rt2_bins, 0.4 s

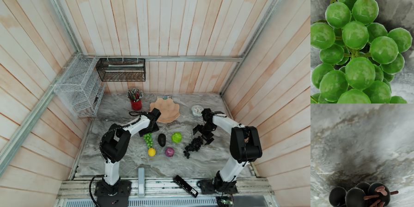R 282 -256 43, -13 16 -98, -79 -62 0, 93. L 339 110 49, 18 7 -98, 37 -93 0, 93. Camera -91 66 910, 63 -1 -78, -2 -100 0

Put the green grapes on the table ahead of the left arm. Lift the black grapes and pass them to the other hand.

0 127 129 119 128 128 128 0 129 129 118 128 128 128 0
